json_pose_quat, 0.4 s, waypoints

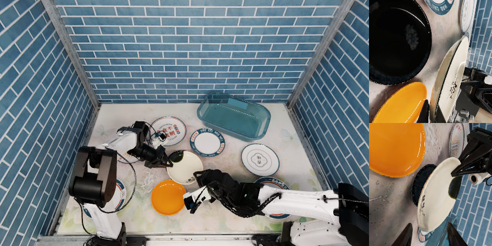R 211 6 133, 62 51 -60, 47 37 80, 43. L 287 123 107, -14 -77 -63, -11 -62 78, 5. Camera -127 67 878, 64 -1 -77, -1 -100 0
{"right": {"position": [0.211, 0.006, 0.133], "rotation": [0.187, 0.388, 0.806, 0.405], "gripper": 0.043}, "left": {"position": [0.287, 0.123, 0.107], "rotation": [0.431, 0.898, -0.081, -0.037], "gripper": 0.005}}

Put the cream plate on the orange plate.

{"right": {"position": [0.211, -0.084, 0.133], "rotation": [0.284, 0.543, 0.710, 0.346], "gripper": 0.044}, "left": {"position": [0.248, 0.144, 0.107], "rotation": [0.457, 0.885, -0.076, -0.045], "gripper": 0.000}}
